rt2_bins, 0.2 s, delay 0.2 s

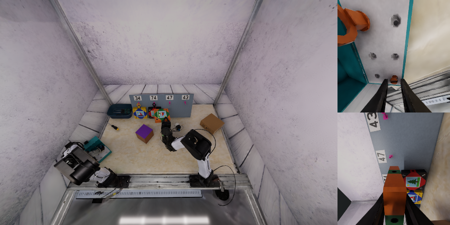R 405 -41 180, 100 4 -1, -1 12 -99, 30. L 121 489 43, 5 7 -100, -59 -80 -8, 24. Camera -142 -67 893, 66 0 -75, 0 -100 0

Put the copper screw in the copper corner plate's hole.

0 128 128 128 128 128 128 255 128 128 128 128 128 128 255
